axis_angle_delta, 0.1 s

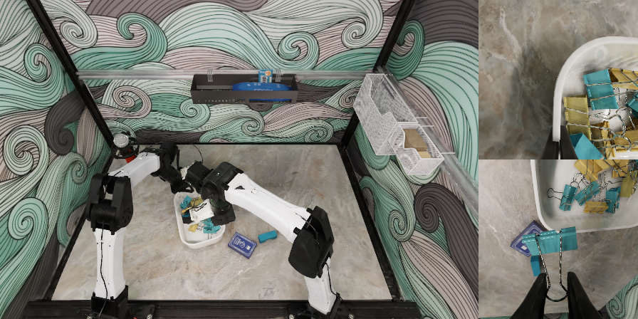R 249 1 185, 15 5 -99, 94 29 16, 19. L 439 142 55, 4 -48 -88, -94 -33 14, 3. Camera -134 -60 893, 66 0 -75, 0 -100 0

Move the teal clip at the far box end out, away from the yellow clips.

right position: -0.6 -3.7 1.4; rotation: 0.52 0.15 -0.84 6.8; gripper: 0.0
left position: 0.0 0.0 0.0; rotation: 0.15 0.31 -0.94 0.1; gripper: 0.0
